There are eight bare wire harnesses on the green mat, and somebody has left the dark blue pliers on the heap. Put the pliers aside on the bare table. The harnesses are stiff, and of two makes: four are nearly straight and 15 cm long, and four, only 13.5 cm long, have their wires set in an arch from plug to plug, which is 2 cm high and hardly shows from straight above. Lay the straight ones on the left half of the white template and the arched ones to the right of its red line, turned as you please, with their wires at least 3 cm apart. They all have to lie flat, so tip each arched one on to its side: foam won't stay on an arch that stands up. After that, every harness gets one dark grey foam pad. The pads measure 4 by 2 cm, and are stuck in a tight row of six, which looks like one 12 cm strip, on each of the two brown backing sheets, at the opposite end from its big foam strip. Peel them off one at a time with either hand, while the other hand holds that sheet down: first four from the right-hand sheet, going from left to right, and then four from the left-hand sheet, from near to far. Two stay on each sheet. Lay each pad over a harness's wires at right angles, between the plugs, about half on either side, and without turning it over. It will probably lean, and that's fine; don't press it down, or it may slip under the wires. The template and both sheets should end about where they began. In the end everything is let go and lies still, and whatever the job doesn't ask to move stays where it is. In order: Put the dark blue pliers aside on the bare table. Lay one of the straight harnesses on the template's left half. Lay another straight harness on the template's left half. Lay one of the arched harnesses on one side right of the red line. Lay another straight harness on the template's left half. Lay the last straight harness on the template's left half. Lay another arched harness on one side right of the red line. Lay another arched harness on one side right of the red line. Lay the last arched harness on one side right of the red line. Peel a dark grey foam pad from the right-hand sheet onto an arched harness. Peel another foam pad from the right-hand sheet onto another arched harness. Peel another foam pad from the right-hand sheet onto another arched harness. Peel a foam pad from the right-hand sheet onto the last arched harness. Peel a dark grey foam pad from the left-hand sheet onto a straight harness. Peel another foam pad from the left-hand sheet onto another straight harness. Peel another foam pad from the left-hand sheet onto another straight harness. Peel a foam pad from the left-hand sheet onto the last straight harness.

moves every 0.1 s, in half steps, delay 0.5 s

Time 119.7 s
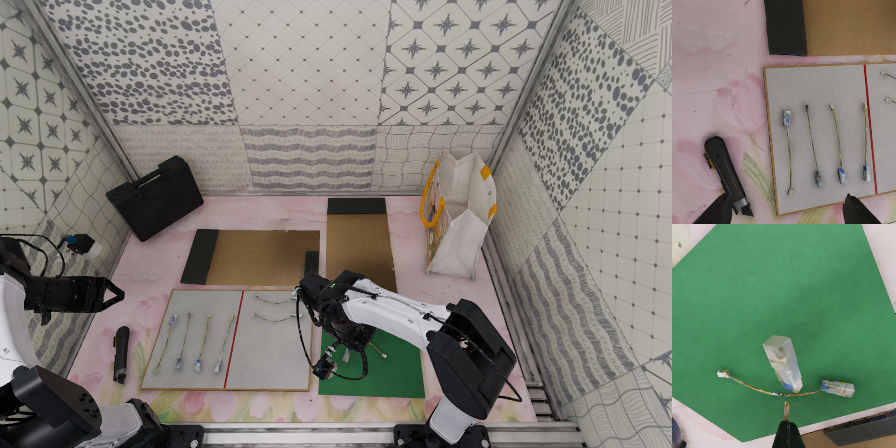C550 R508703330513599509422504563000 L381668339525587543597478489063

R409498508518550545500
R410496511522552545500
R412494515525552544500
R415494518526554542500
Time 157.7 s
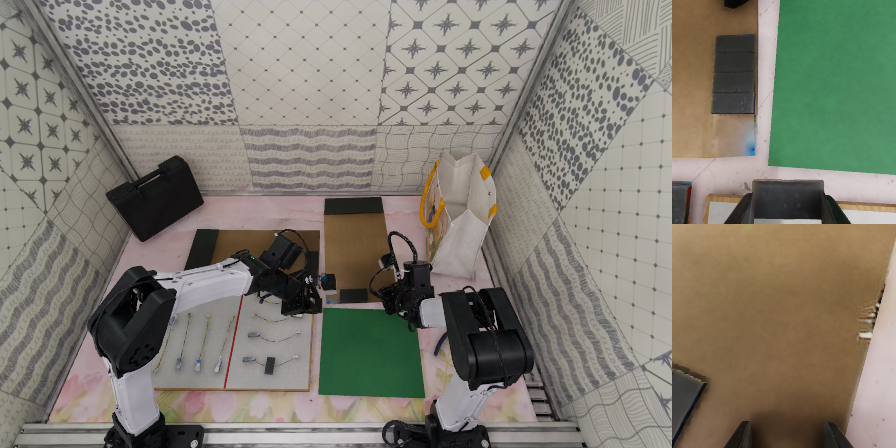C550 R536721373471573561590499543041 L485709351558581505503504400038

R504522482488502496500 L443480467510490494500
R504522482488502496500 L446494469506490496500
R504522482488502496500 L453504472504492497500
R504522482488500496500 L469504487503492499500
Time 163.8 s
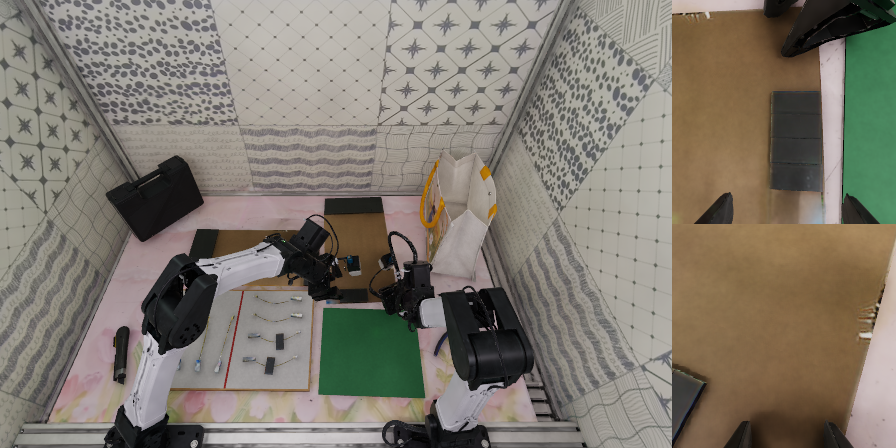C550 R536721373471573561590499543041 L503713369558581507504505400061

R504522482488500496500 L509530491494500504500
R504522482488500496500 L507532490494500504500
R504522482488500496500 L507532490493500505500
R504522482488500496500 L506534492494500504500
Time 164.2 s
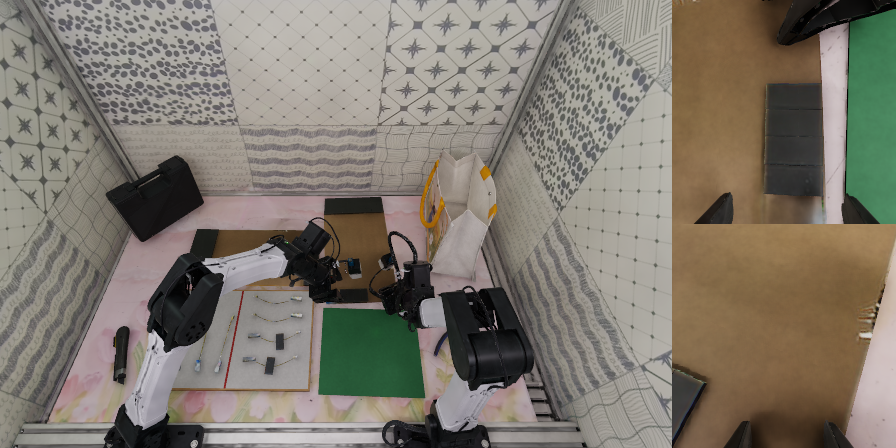C550 R536721373471573561590499543041 L503716369556583505504503400061

R504522482488502496500 L506528492494500504500
R504522482488502496500 L506522492494500504500
R504522482488500496500 L506518492
R504522482488500496500 L506518492
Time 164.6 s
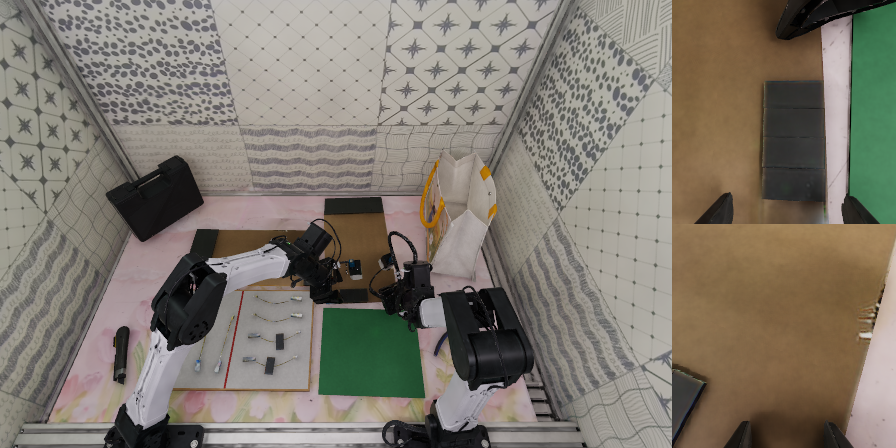C550 R536721373471573561590499543041 L503717369556583504504502400061

R504522482488500496500 L504518491
R504522482488502496500 L505518489
R504522482488502496500 L504516491
R504522482488500496500 L504510493
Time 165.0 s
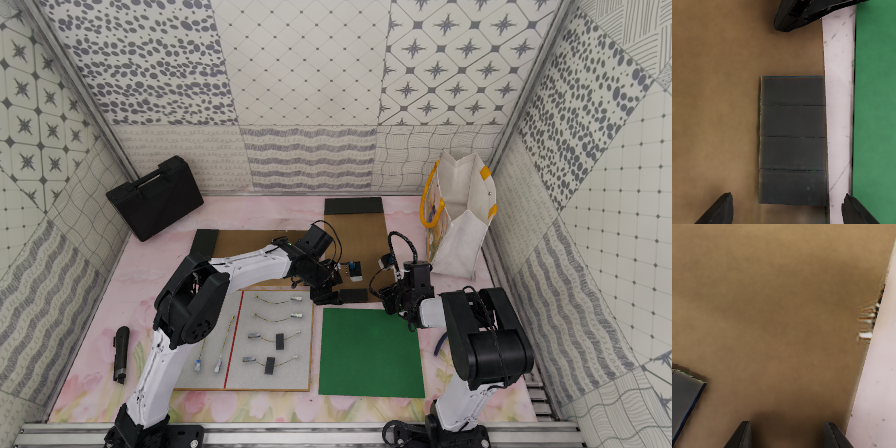C550 R536721373471573561590499543041 L503719369555583503504502400061

R504522482488500496500 L504502497
R504522482488500496500
R504522482488500496500
R504522482488502496500
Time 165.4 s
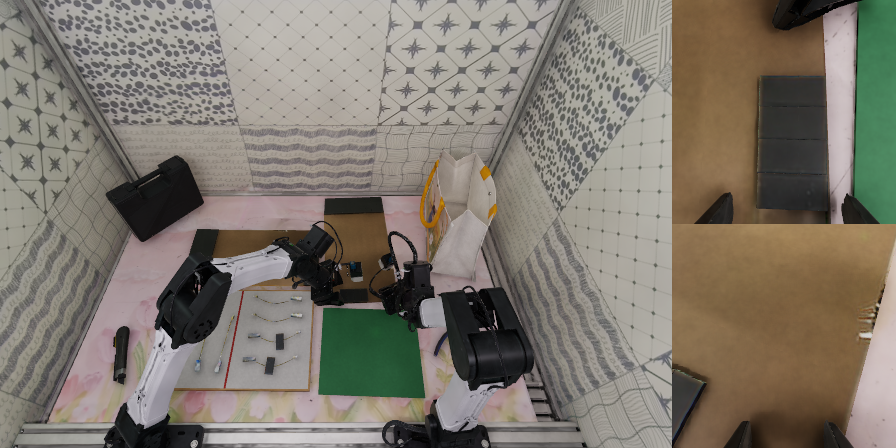C550 R536721373471573561590499543041 L504721368554584502504500400061

R504522482488502496500
R504522482488500496500 L500500500501500498471
R504522482488500496500 L500500500501500498471
R504522482488500496500 L500500500501500498484
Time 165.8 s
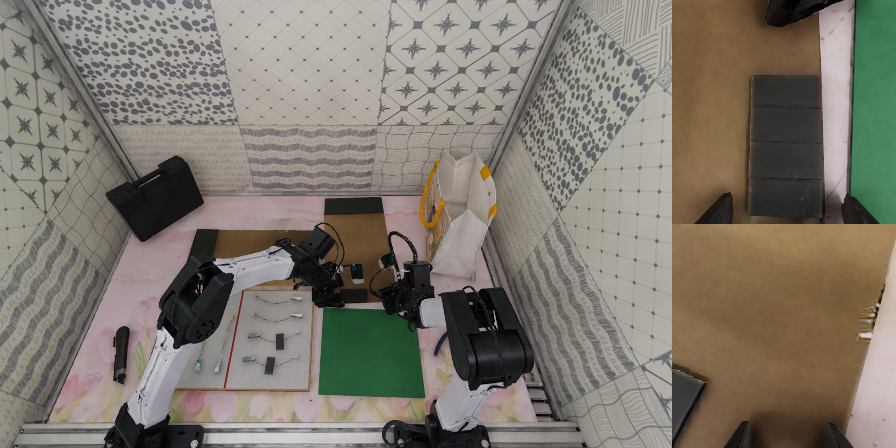C550 R536721373471573561590499543041 L504721368554584501504499400061

R504522482488502496500 L500500500500500500494
R504520482488502496500 L500500500500500500494
R504520482488500496500 L501500498500500500494
R504520482488500496500 L499490497501500498504
R504522482488500496500 L499478497504500497500
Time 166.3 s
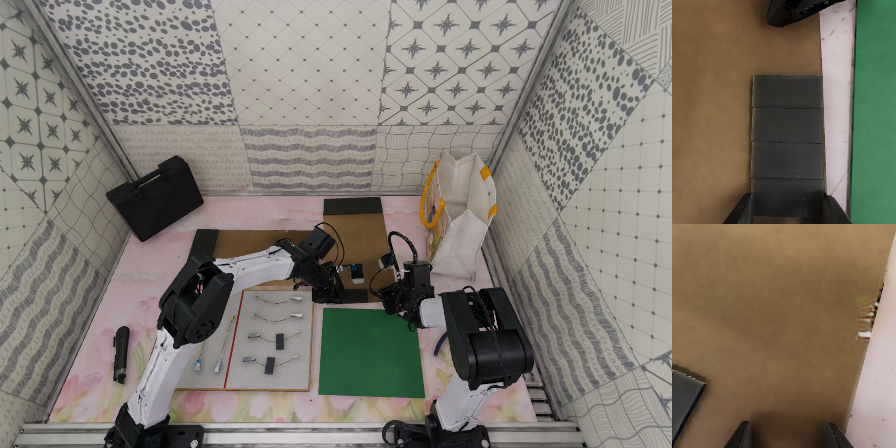C550 R536721373471573561590499543041 L504721368554584502504499400039

R504522482488500496500 L499468497504500496500
R504520482488500496500 L499456497505502494500
R504522482488500496500 L491424496512502490500
R504522482488502496500 L483392494516502486500
R504522482488502496500 L459388484518504487500
R504520482488500496500 L442402482517506488500
R504520482488500496500 L427438477513508493500
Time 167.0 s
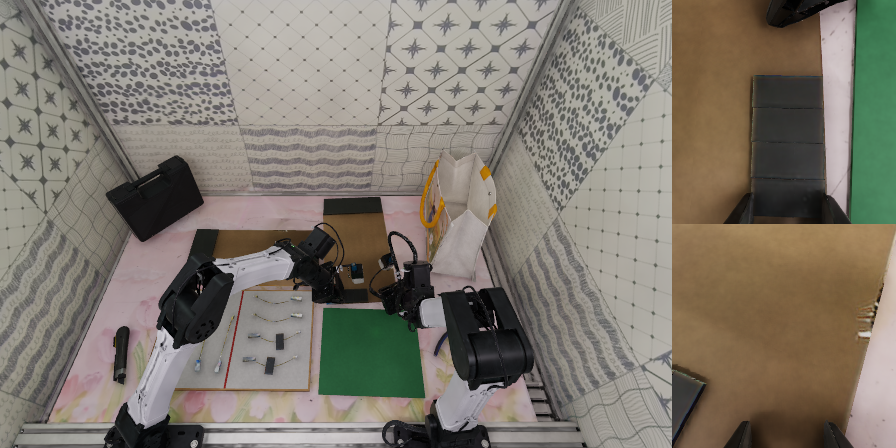C550 R536721373471573561590499543041 L504721368554584502504500400038

R504520482488500496500 L419466480511508496500
R504520482488502496500 L417480479510508498500
R504520482488500496500 L421478474511510496500
R504520482488500496500 L426470474512512495500
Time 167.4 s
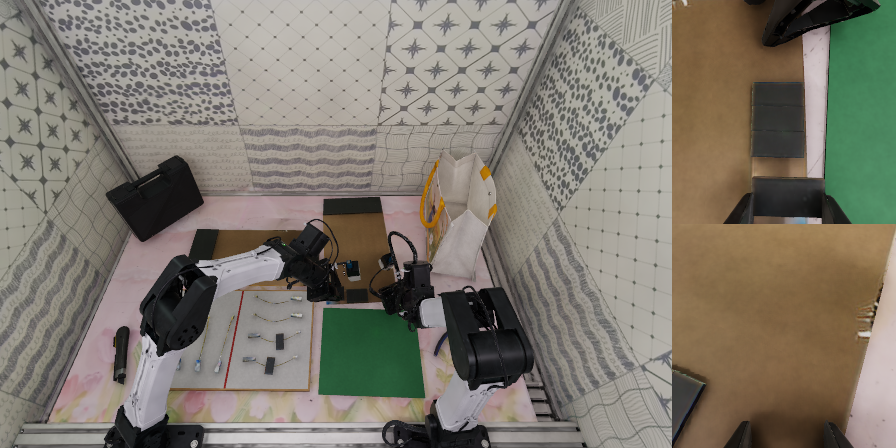C550 R536721373471573561590499543041 L500709364558581505503505400038

R504522482488500496500 L425468476513512495500
R504520482488500496500 L425470476513512495500
R504520482488500496500 L423474471511512496500
R504520482488502496500 L422480468511512496500
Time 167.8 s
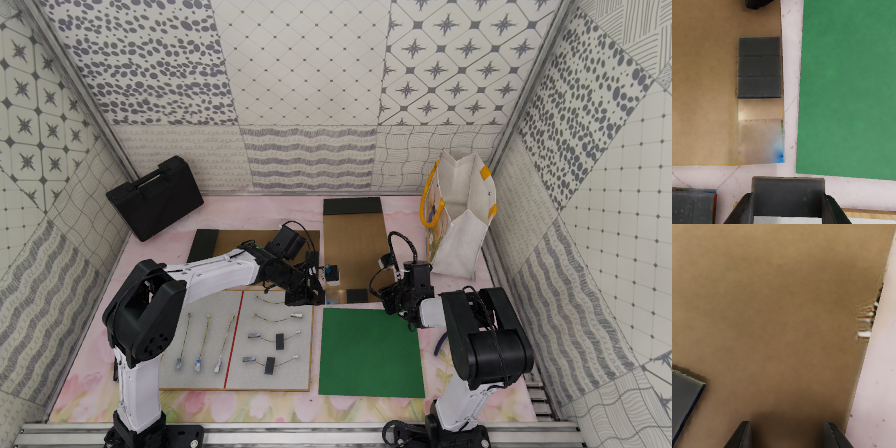C550 R536721373471573561590499543041 L486709359557582504501504400038

R504520482488502496500 L421482465508514497500
R504522482488500496500 L423492462504514500500
R504522482488500496500 L430498465502514501500
R504522482488500496500 L447502467500512500500
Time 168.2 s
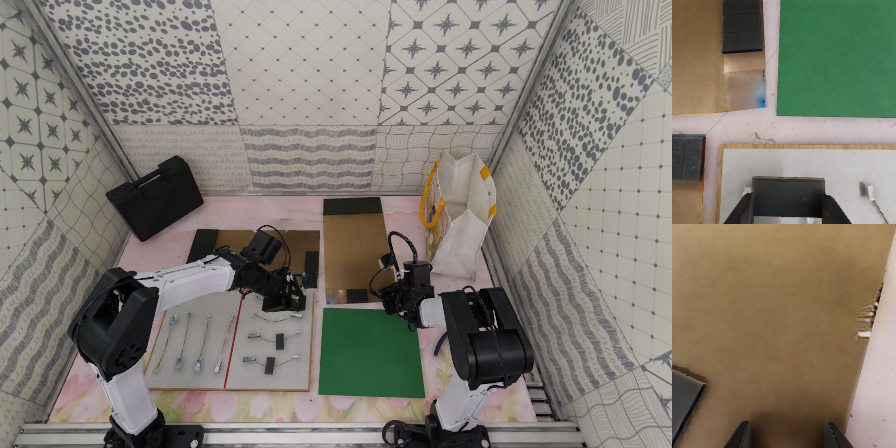C550 R536721373471573561590499543041 L474707355557582505498508400038

R504520482488500496500 L466512474495510502500
R504522482488502496500 L481518479492508503500
R504520482488502496500 L487518485492506503500
R504520482488502496500 L489524486489504504500
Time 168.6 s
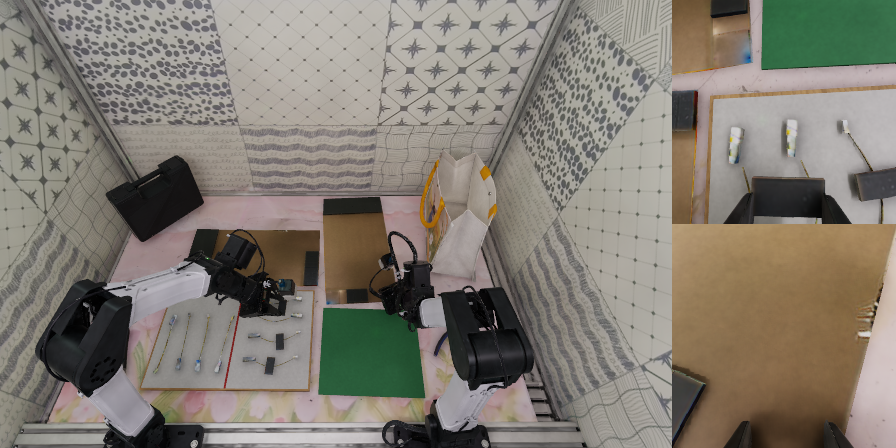C550 R536721373471573561590499543041 L462707351557582505495510401038

R504520482488500496500 L488524488487504503500
R504520482488500496500 L489520490490502502500
R504520482488500496500 L490516493491502500500
R504520482488500496500 L494512495493502501500
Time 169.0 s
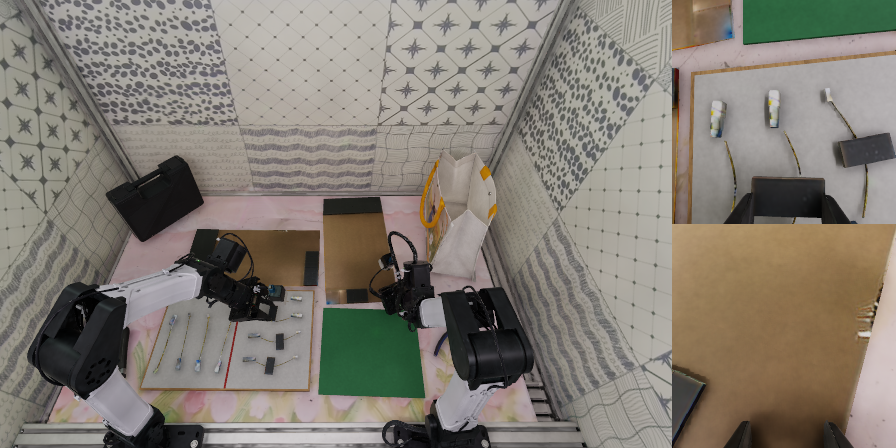C550 R536721373471573561590499543041 L459710349556583502492508401038

R504520482488500496500 L496508496494502499500
R504520482488500496500 L496508496493502501500
R504520482488500496500 L496508498494502499500
R504520482488500496500 L497504501
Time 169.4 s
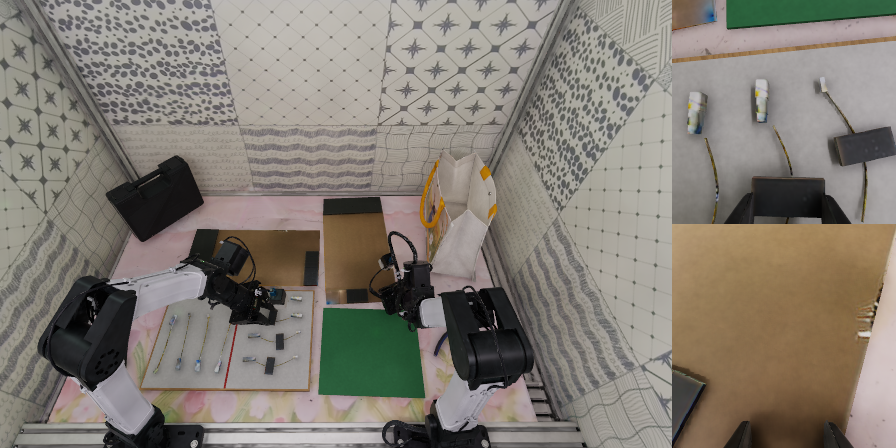C550 R536721373471573561590499543041 L458714348555584498491504400038

R504520482488500496500
R504520482488500496500 L497494501
R504522482488502496500 L496492503
R504520482488500496500 L496492503
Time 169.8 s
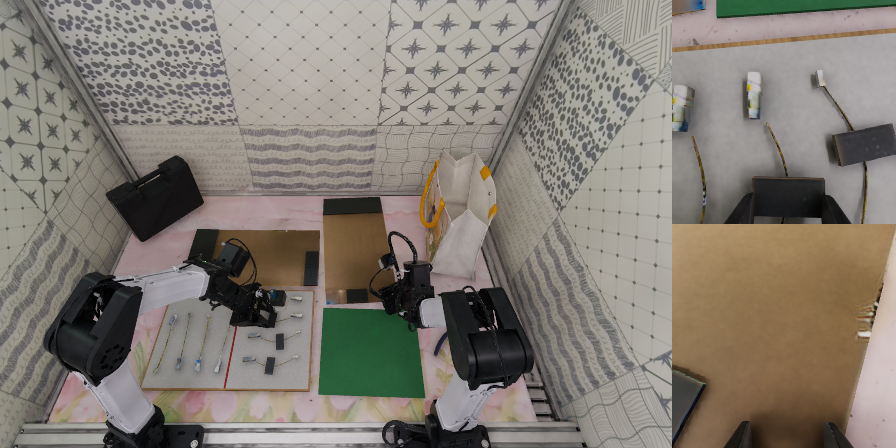C550 R536721373471573561590499543041 L458716347554584496491501400038

R504520482488500496500 L497492501
R504520482488500496500 L499494497
R504520482488500496500 L500498496
R504520482488500496500
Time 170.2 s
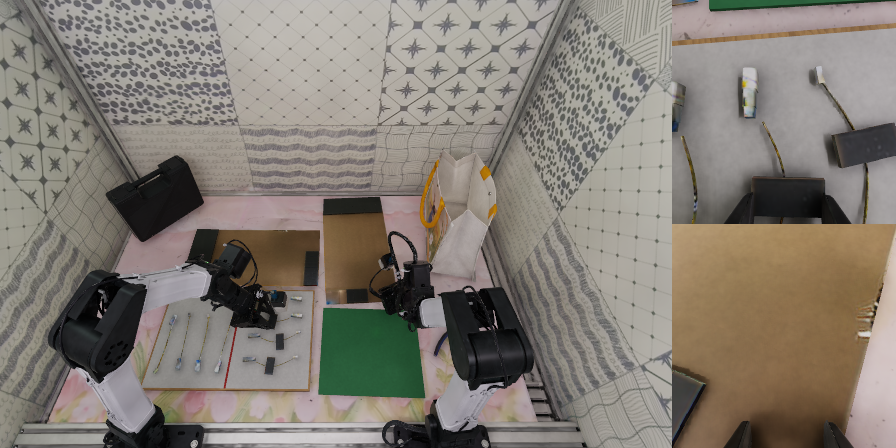C550 R536721373471573561590499543041 L458717347554584495491500400038

R504520482488500496500
R504520482488500496500
R504520482488500496500
R504522482488502496500
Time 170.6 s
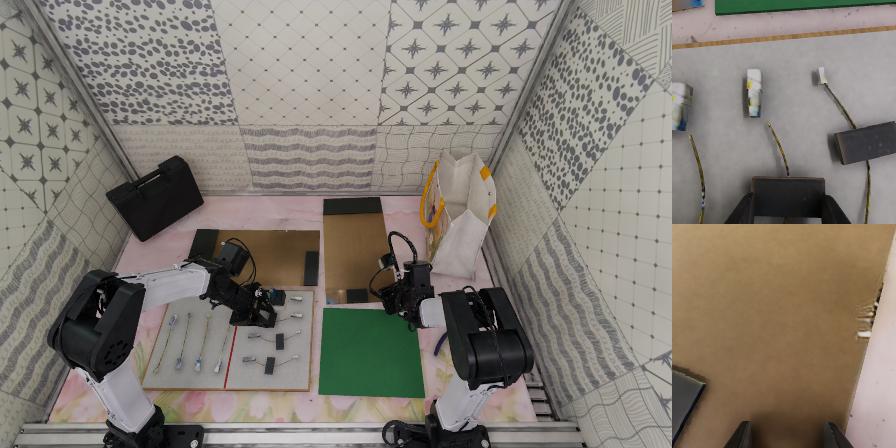C550 R536721373471573561590499543041 L457716348555584494490500400038

R504520482488500496500 L499498502502500501514
R504520482488500496500 L499498502500500500513
R504520482488500496500 L499498502502500501508
R504520482488500496500
R504520482488500496500
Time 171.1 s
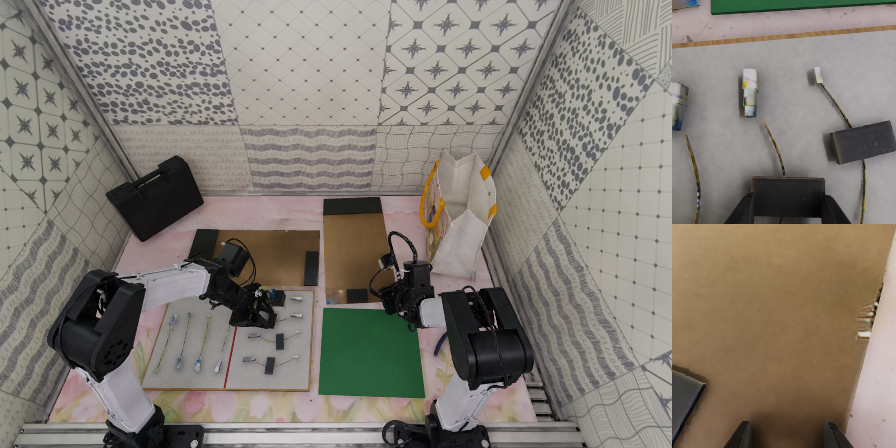C550 R536721373471573561590499543041 L457716347555584494490499401038

R504520482488500496500
R504520482488500496500 L500480500507500499500
R504520482488500496500 L500460500513500495500
R504520482488500496500 L515436505521498493500
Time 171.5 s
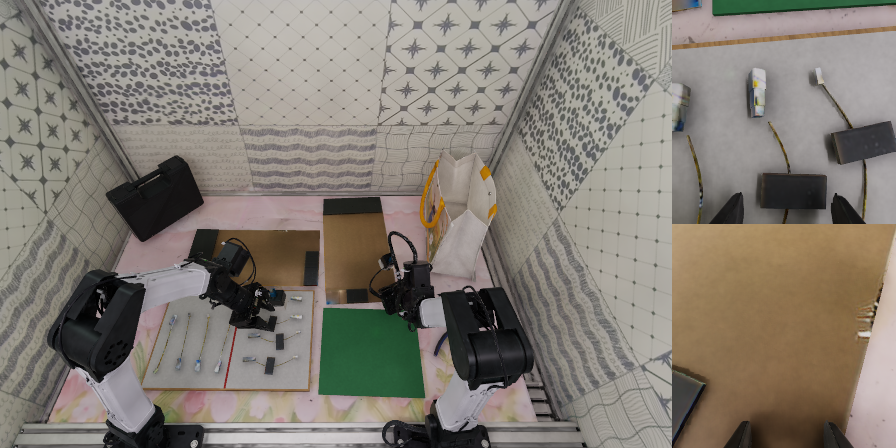C550 R536721373471573561590499543041 L457716347555584494490499401050

R504520482488500496500 L530422508525498490500
R504520482488500496500 L550452511514494494500
R504520482488500496500 L569482519505492498500
R504520482488500496500 L580502533500490500500
R505522480488500496500 L582510545499488502500
R504520482488500496500 L582516547496486503506
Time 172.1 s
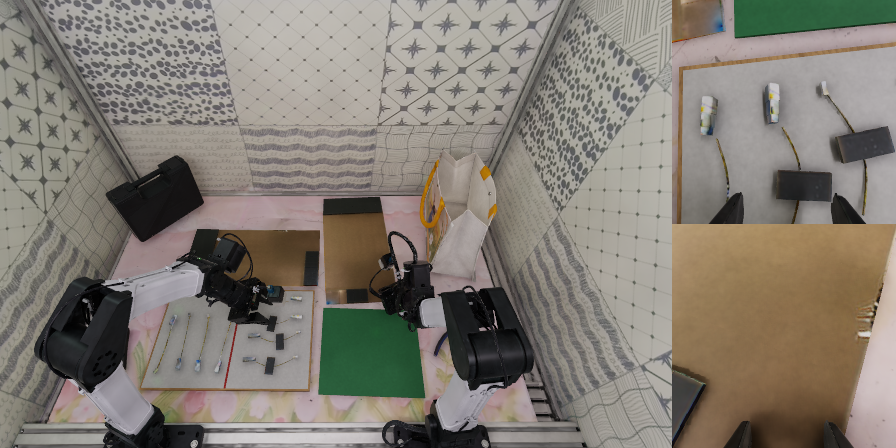C550 R536721373471573561590499543041 L459707349558581502490509401050

R504520482488500496500 L582516545497486501506
R504520482488500496500 L583516544497486501505
R504522482488502496500 L584516542497486501500
R504522482488500496500 L586516543497486501500
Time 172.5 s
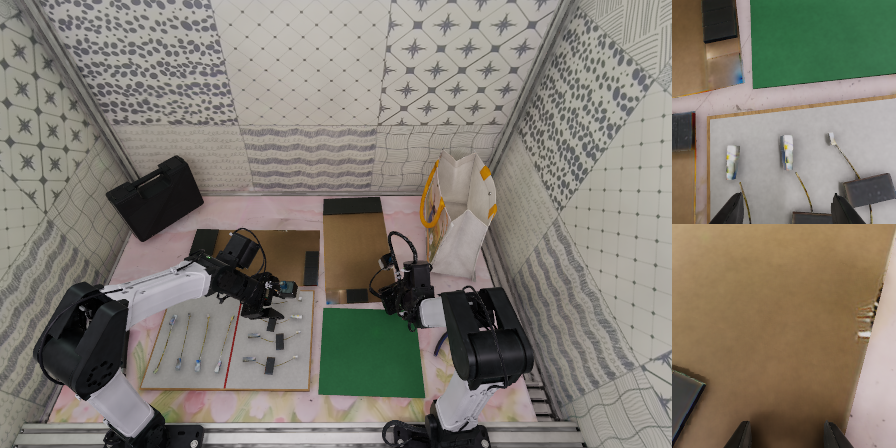C550 R536721373471573561590499543041 L471704351560580503490511401050

R504520482488500496500 L586516543497486501500
R504520482488500496500 L584518542497486501500
R504520482488500496500 L583520539495486502500
R504520482488500496500 L579528535494486504506
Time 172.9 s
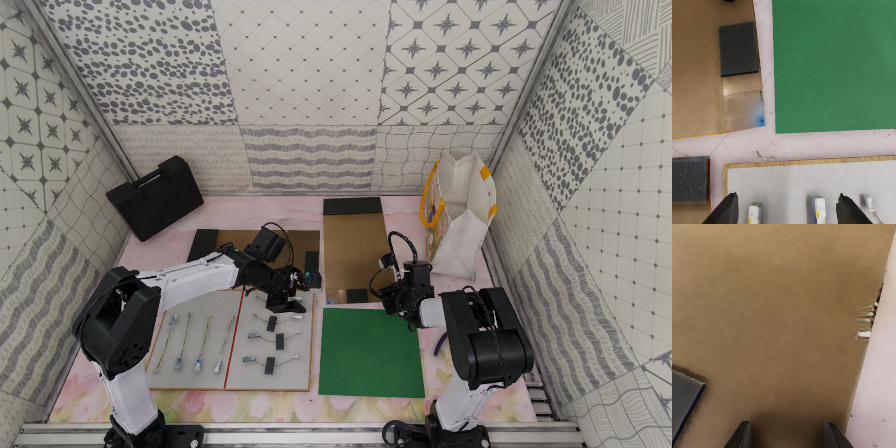C550 R536721373471573561590499543041 L484706357559581503493509401056

R504522482488500496500 L571534528493486505506
R504520482488500496500 L549534518492488507500
R504520482488500496500 L529546510491490509500
R504520482488500496500 L514552507491492509500
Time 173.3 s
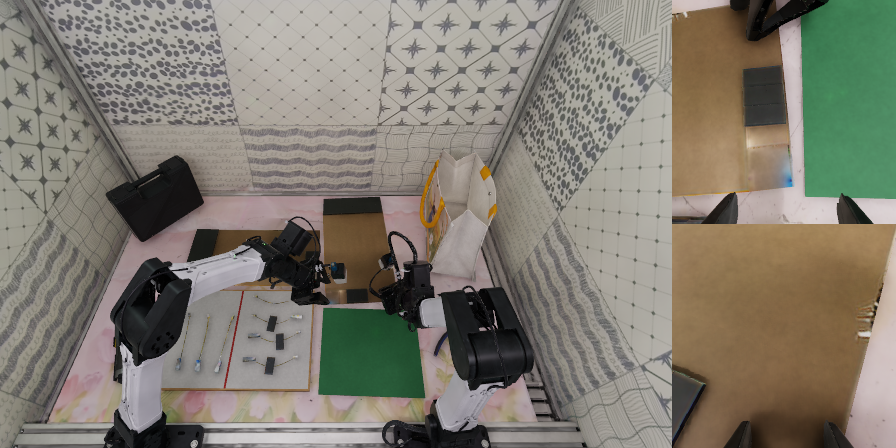C550 R536721373471573561590499543041 L498706363560580504497508400056

R504520482488500496500 L508550506493494510500
R505522480488500496500 L507550504494494508500
R504522482488500496500 L507544504496494507500
R504520482488500496500 L508536502497496505500
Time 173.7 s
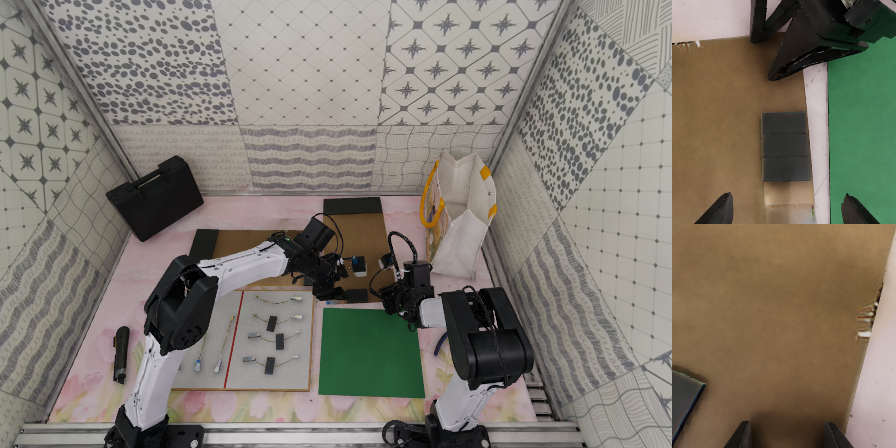C550 R536721373471573561590499543041 L508709367560580504500505400061

R504520482488500496500 L509536504497496505500
R504520482488500496500 L509536504497496505500
R504522482488500496500 L508532502499496506500
R504522482488500496500 L504534500497496505500
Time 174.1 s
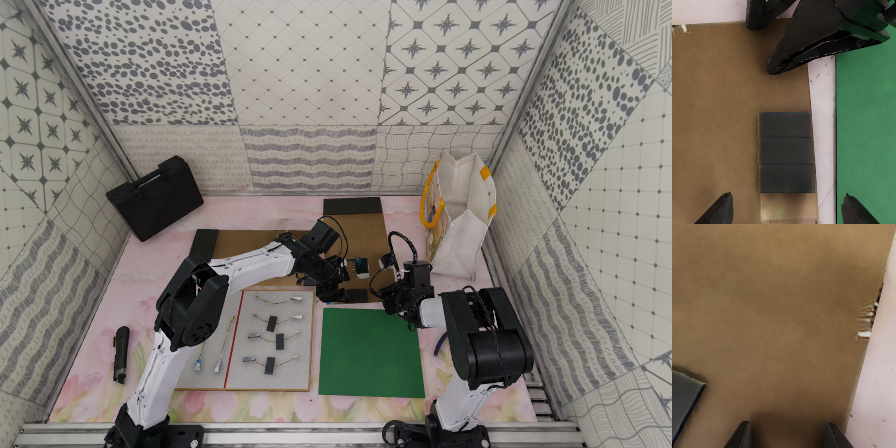C550 R536721373471573561590499543041 L508714367557582502501502400061

R504520482488500496500 L504534500497496505500
R504520482488500496500 L506532501497498505500
R504520482488500496500 L506528501
R505522480488500496500 L506524501
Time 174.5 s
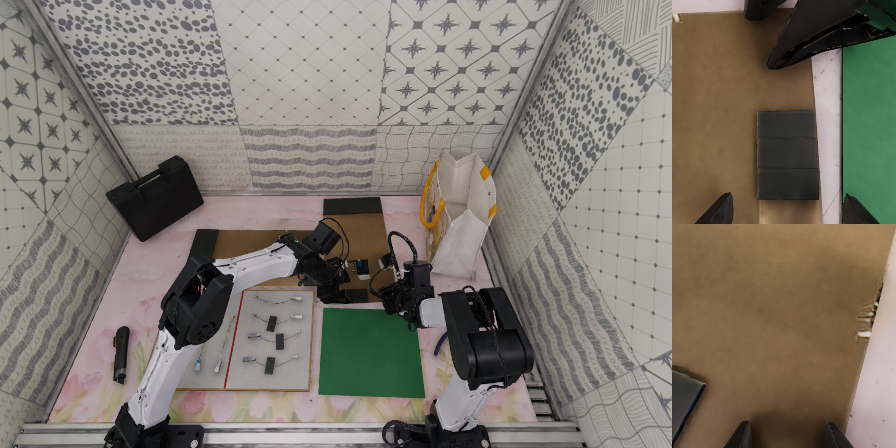C550 R536721373471573561590499543041 L508717368557582501501500400061

R504520482488500496500 L505520498
R504520482488500496500 L504520500
R504522482488500496500 L504520500
R504520482488500496500 L504518500
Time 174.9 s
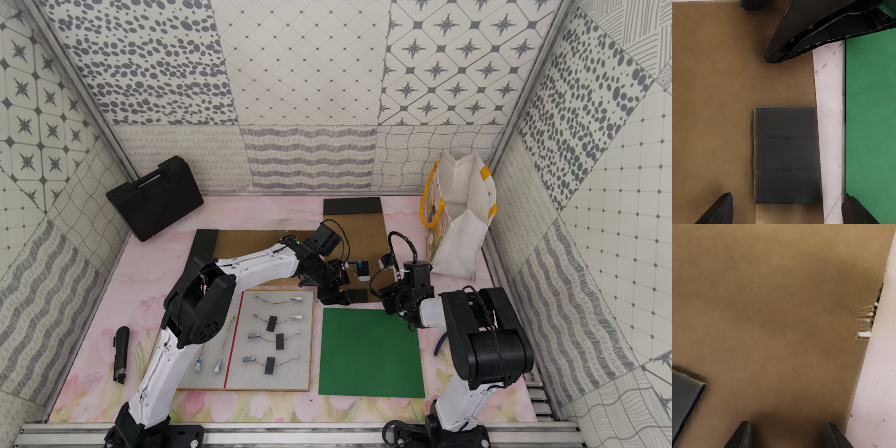C550 R536721373471573561590499543041 L508718368556583500501499400061

R504520482488500496500 L504512500
R504520482488502496500 L504504502
R504520482488500496500 L503498504
R505522480488500496500 L503498504
R505522480488500496500 L503498504
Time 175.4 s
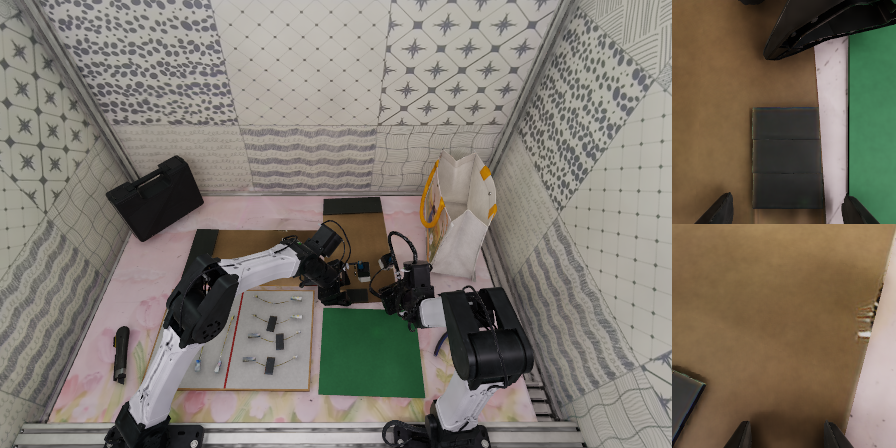C550 R536721373471573561590499543041 L508721368555584500502499400061

R504520482488500496500
R504520482488500496500
R505520480488502496500
R505522480488500496500 L500500500500500500471
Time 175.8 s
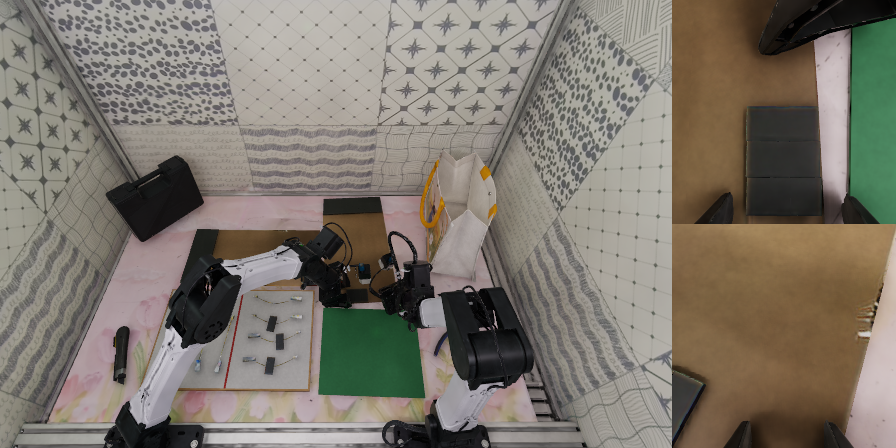C550 R536721373471573561590499543041 L509721367554584500502499400061

R504520482488500496500 L500500500500500500471
R504520482488500496500 L500500500500500500484
R504520482488500496500 L500500500500500500494
R504520482488500496500 L500500500500500500494
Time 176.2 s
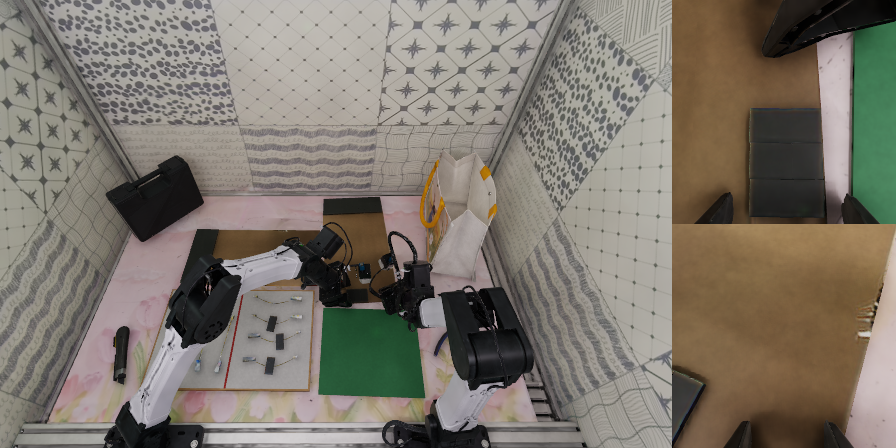C550 R536721373471573561590499543041 L509721368554584501502499400061

R504522482488500496500 L500500500500500500494
R504522482488500496500 L500488500503500499504
R505522480488500496500 L500476500504500497500
R505520480488500496500 L500464500504500496500
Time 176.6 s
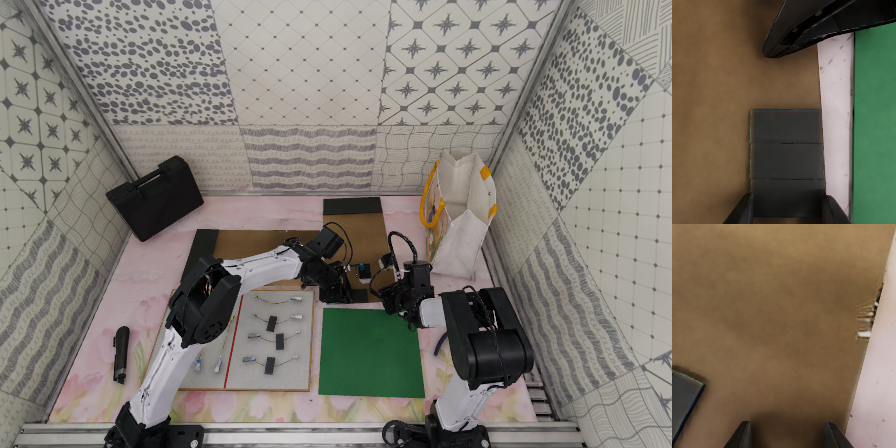C550 R536721373471573561590499543041 L509721368554584501502499400038

R504520482488500496500 L498452499507500495500
R504522482488500496500 L486418497512500490500
R505522480488500496500 L473384496518500487500
R505520480488500496500 L444386492518498487500
R505520480488500496500 L428404493517498488500
R504520482488500496500 L409444495513498493500
R504522482488500496500 L402474496508500497500
R505522480488500496500 L404484490505502498500
R505522480488500496500 L411478485506504496500
R504520482488500496500 L415472482507506495500
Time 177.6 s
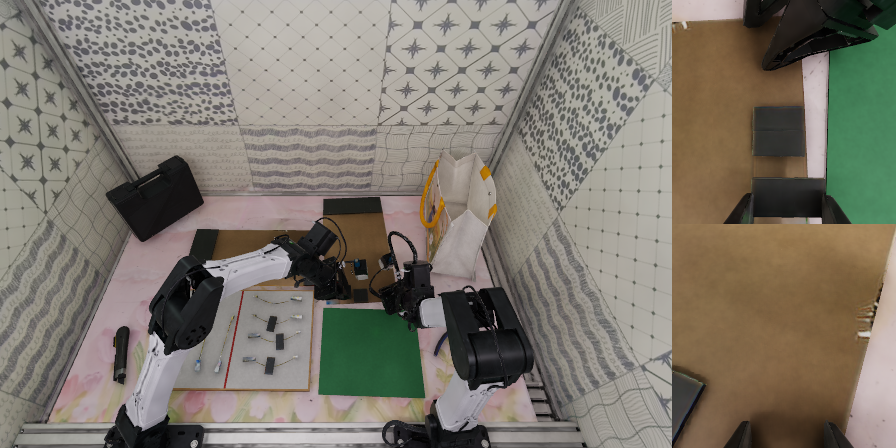C550 R536721373471573561590499543041 L504708365558581506503505400038

R505520480488500496500 L413468481510506494500
R504520482488500496500 L412472483507506495500
R504520482488500496500 L411476481507506495500
R505522480488500496500 L412484479504506496500
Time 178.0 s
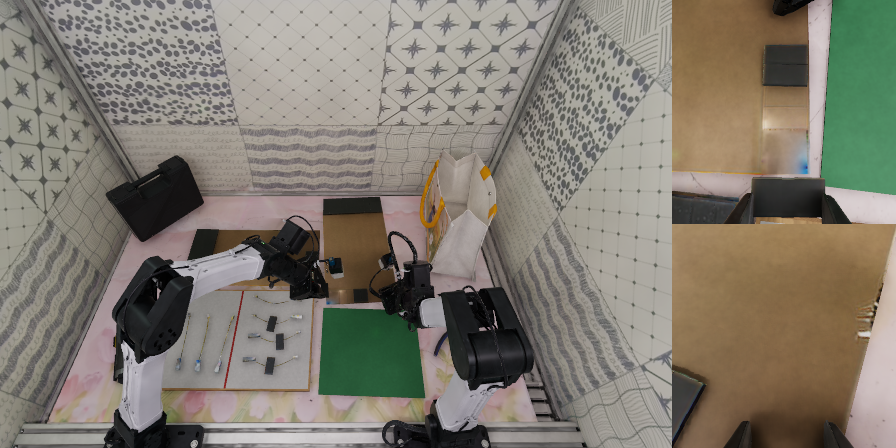C550 R536721373471573561590499543041 L488709365556582508507505400038

R505522480488500496500 L418492472502506496500
R504520482488500496500 L441492475501508498500
R504520482488500496500 L463506475496508498500
R504520482488500496500 L477516475493508501500
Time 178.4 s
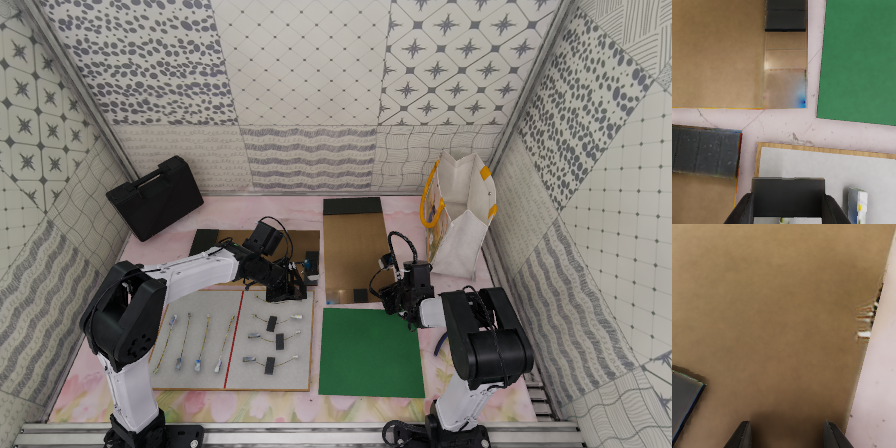C550 R536721373471573561590499543041 L474707364556582511508508401038

R505522480488500496500 L482524473488506501500
R505520480488500496500 L481526475488504501500
R504520482488500496500 L484532474486504502500
R505522480488500496500 L488532474486504502500
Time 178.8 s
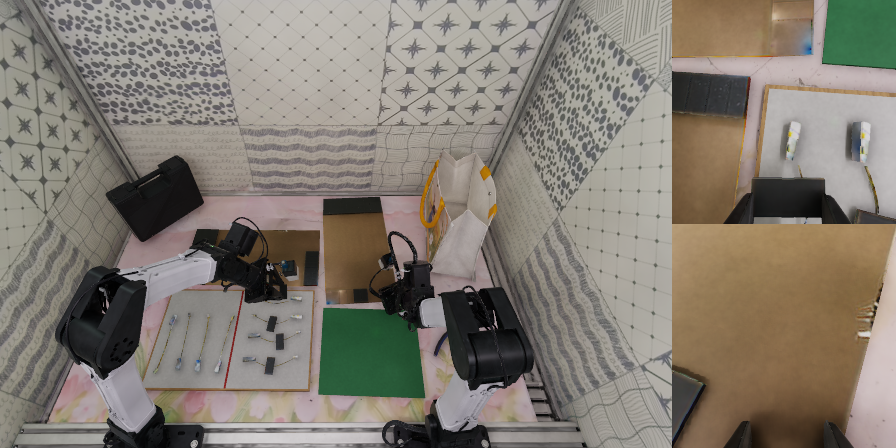C550 R536721373471573561590499543041 L463708364556582512508509401038

R505522480488500496500 L490530475487504500500
R504520482488500496500 L489522477487504500500
R504520482488500496500 L490520479487504498500
R504520482488500496500 L492520480487504498500
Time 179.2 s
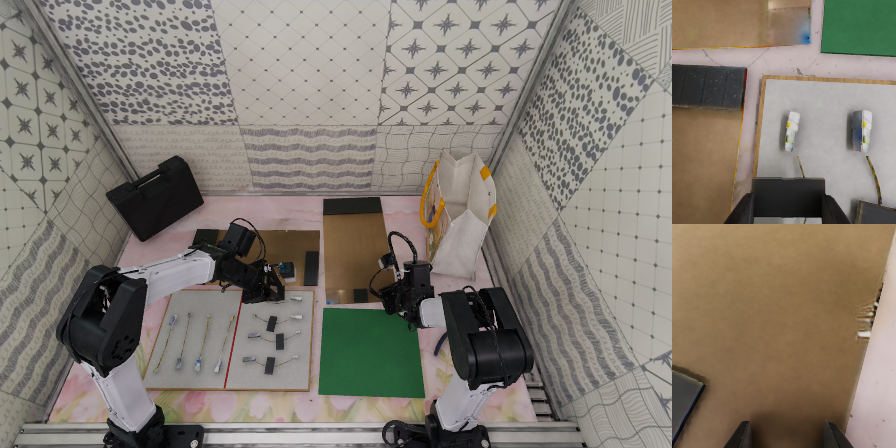C550 R536721373471573561590499543041 L462710363555583510507508401038

R505522480488500496500 L493518483489502499500
R505522480488500496500 L495510484492502498500
R504520482488500496500 L495502484494502499500
R505520480488500496500 L494500486495502497500
